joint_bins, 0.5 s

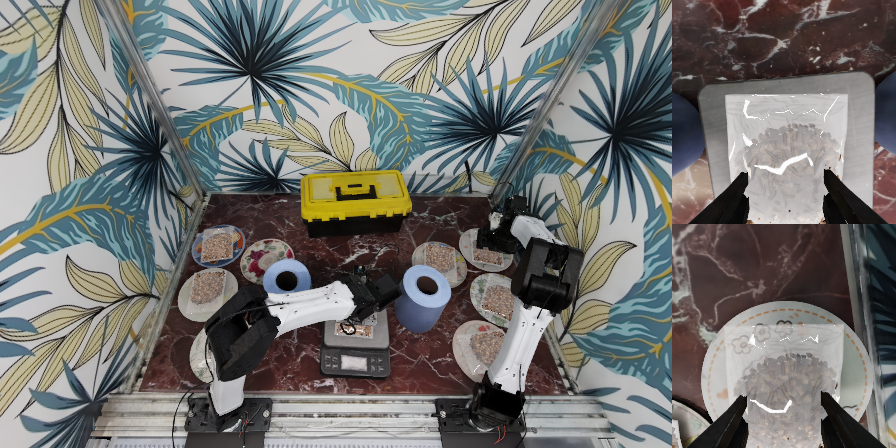R joints -20 131 103 -42 -3 -7, 491 -470 17, 31 -7 -95, -22 -98 0, 59. L joints -60 108 77 -49 -17 -54, 235 -7 65, 32 -2 -95, -9 -100 -1, 60. Camera -97 54 880, 62 -1 -78, 0 -100 1

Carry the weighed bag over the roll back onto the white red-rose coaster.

139 83 116 93 130 138 123 131 121 183 59 125 113 123
